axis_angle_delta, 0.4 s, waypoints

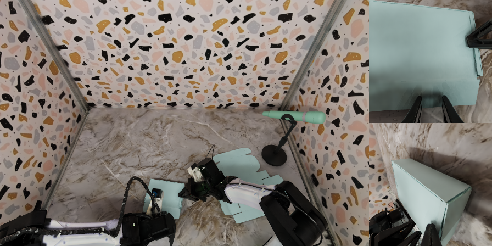R 224 -5 53, 1 77 -63, -3 -63 -77, 0. L 149 69 45, 57 -21 -80, -14 -98 15, 24. Camera -74 -29 859, 65 2 -76, 2 -100 -1

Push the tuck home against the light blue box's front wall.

right position: -0.4 -0.5 -0.9; rotation: -0.75 0.62 -0.20 2.6
left position: 0.0 0.2 -0.5; rotation: 0.93 0.25 0.28 0.9; gripper: 2.4
